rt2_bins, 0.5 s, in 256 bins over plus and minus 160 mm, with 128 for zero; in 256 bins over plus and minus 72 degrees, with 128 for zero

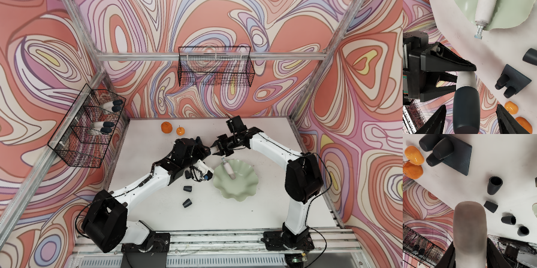R 376 4 160, 14 69 -71, -77 -37 -51, 33. L 340 51 194, 64 -55 -54, -14 61 -78, 61. Camera -119 65 896, 63 0 -78, -1 -100 -1

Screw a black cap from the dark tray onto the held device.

0 128 128 128 128 129 128 255 127 129 128 128 128 128 89
